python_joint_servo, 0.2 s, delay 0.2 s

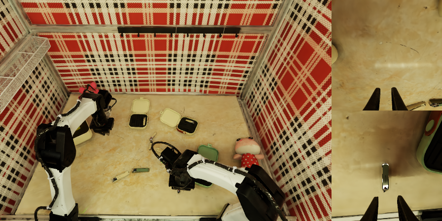R joints 49 84 49 -56 0 55, 148 -131 50, -1 0 -100, -11 -99 0, 27. L joints -11 119 102 -73 0 -9, 394 236 90, -1 1 -100, -3 -100 -1, 15. Camera -121 -60 883, 64 0 -76, 0 -100 1
right.servo_j([0.854, 1.460, 0.864, -0.974, 0.005, 0.952])
right.gripper.move(0.027)
left.servo_j([-0.198, 2.084, 1.783, -1.266, -0.004, -0.158])
left.gripper.move(0.015)

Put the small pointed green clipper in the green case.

right.servo_j([0.873, 1.516, 0.815, -0.879, 0.008, 0.990])
right.gripper.move(0.026)
left.gripper.move(0.014)
